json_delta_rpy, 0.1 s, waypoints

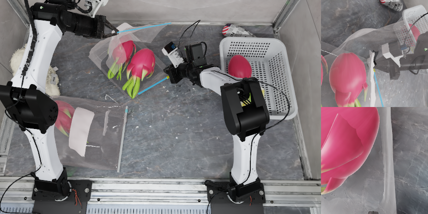R 477 -58 39, 39 65 -65, 71 -66 -23, 0. L 493 123 255, 27 -75 -60, -46 -65 61, 2. Camera -49 -31 909, 38 0 -92, 1 -100 1

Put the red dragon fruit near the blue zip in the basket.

{"right": {"position": {"x": -9.1, "y": -3.1, "z": -13.5}, "rotation": {"roll": -1.6, "pitch": 3.7, "yaw": -0.4}}, "left": {"position": {"x": 15.8, "y": 20.2, "z": -20.0}, "rotation": {"roll": -0.5, "pitch": 4.3, "yaw": 2.0}, "grip": 0.00}}
